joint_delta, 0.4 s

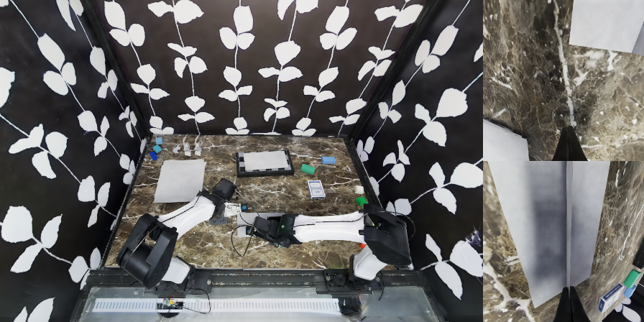R joints 72 99 57 -40 32 -21, 188 -39 47, 53 -6 -85, 85 0 53, 1. L joints -32 81 43 -37 -11 54, 247 189 47, 31 2 -95, -95 -9 -31, 0. Camera -134 115 885, 62 -2 -79, -2 -100 2

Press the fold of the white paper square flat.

R552525446600622556499 L413597618461499360500
